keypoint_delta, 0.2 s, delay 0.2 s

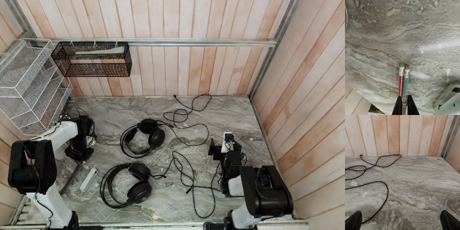R 238 782 480, 3 20 98, 100 -1 -3, 94. L -425 841 401, -27 95 -17, 93 20 -31, 7. Camera 889, 0 78 63, 100 -1 0

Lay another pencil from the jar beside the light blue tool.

R500500500 L504525492488494484497496483
